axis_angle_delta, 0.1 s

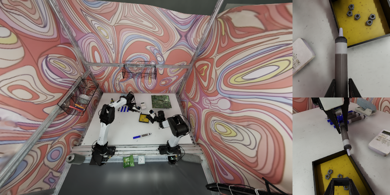R 317 -101 71, 45 81 -38, 85 -52 -9, 24. L 403 33 62, -5 -50 -87, -89 42 -19, 18. Camera -135 -55 921, 66 -3 -75, -2 -100 3

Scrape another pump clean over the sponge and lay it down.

right position: 0.0 -0.3 0.3; rotation: -0.64 0.10 -0.76 0.6; gripper: 0.0
left position: -0.4 0.1 0.9; rotation: 0.58 0.04 0.82 0.8; gripper: 0.0
